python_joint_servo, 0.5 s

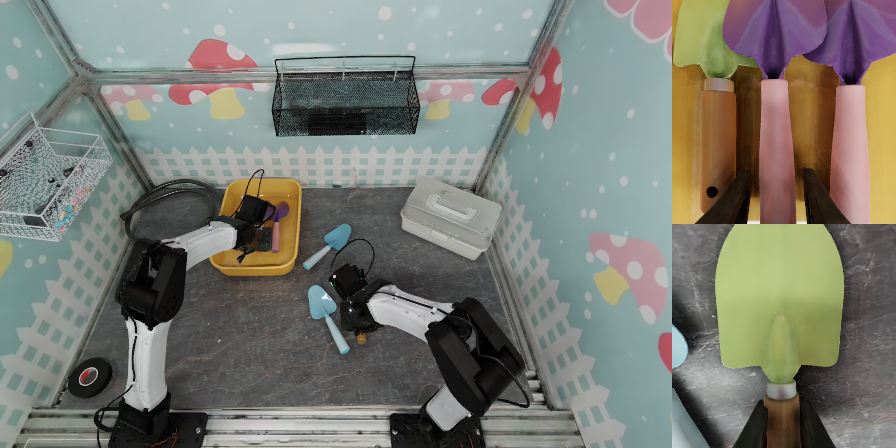R joints 38 90 48 -34 8 32, 250 -144 21, 26 2 -97, 7 -100 0, 22. L joints -21 125 90 -26 -11 -18, 496 151 23, 49 1 -87, 2 -100 0, 37. Camera -118 -86 887, 62 0 -78, 1 -100 0
right.servo_j([0.668, 1.579, 0.831, -0.599, 0.143, 0.563])
right.gripper.move(0.022)
left.servo_j([-0.371, 2.189, 1.571, -0.459, -0.187, -0.318])
left.gripper.move(0.037)

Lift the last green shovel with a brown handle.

right.servo_j([0.635, 1.502, 0.922, -0.733, 0.058, 0.545])
right.gripper.move(0.000)
left.servo_j([-0.373, 2.054, 1.552, -0.582, -0.118, -0.345])
left.gripper.move(0.038)
